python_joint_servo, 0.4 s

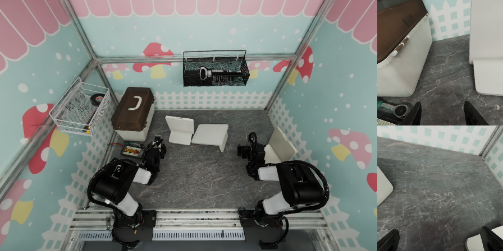R joints 2 89 20 45 11 -8, 378 -316 73, 90 -13 -42, -4 -98 21, 94. L joints -22 93 19 57 -26 7, 378 236 92, 96 10 -28, 3 -97 -24, 50. Camera -125 45 883, 63 0 -78, 0 -100 0
right.servo_j([0.038, 1.558, 0.346, 0.779, 0.185, -0.142])
right.gripper.move(0.094)
left.servo_j([-0.380, 1.628, 0.340, 0.995, -0.446, 0.127])
left.gripper.move(0.050)

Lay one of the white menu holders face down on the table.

left.servo_j([-0.561, 1.699, 0.361, 1.095, -0.550, 0.322])
